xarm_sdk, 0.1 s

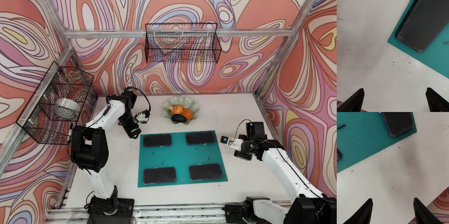R 277 -284 114, 45 5 -89, 86 -29 42, 59. L 345 262 114, 5 1 -100, -78 -62 -4, 87. Camera -130 32 888, 62 4 -78, 6 -100 -1
right.set_servo_cartesian([276.6, -283.9, 113.9, 154.9, -9.9, 76.2])
right.set_gripper_position(529)
left.set_servo_cartesian([344.8, 261.5, 114.4, -177.5, -1.6, -51.7])
left.set_gripper_position(777)

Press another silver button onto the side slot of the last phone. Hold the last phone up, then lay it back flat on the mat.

right.set_servo_cartesian([276.8, -283.6, 113.9, 154.8, -9.8, 76.2])
right.set_gripper_position(540)
left.set_servo_cartesian([339.1, 265.4, 113.3, -178.8, -0.8, -50.1])
